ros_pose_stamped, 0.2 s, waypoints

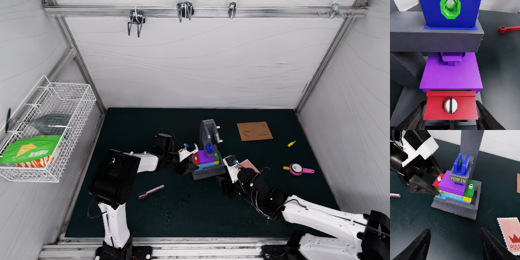R 260 -74 138, 72 44 -53, 52 -86 -1, 65. L 366 46 67, 19 -86 -48, -98 -21 0, 66. Camera -121 56 877, 64 -1 -77, -1 -100 1
right_pose: {position: {x: 0.2605, y: -0.0742, z: 0.1383}, orientation: {x: -0.843, y: -0.232, z: -0.467, w: 0.134}}
right_gripper: {position: 0.0648}
left_pose: {position: {x: 0.3658, y: 0.0461, z: 0.0666}, orientation: {x: 0.670, y: -0.541, z: 0.398, w: 0.317}}
left_gripper: {position: 0.0656}

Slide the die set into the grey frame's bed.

right_pose: {position: {x: 0.2607, y: -0.0744, z: 0.1384}, orientation: {x: -0.843, y: -0.231, z: -0.466, w: 0.134}}
right_gripper: {position: 0.0647}
left_pose: {position: {x: 0.3679, y: 0.0369, z: 0.0667}, orientation: {x: 0.672, y: -0.539, z: 0.397, w: 0.318}}
left_gripper: {position: 0.0523}
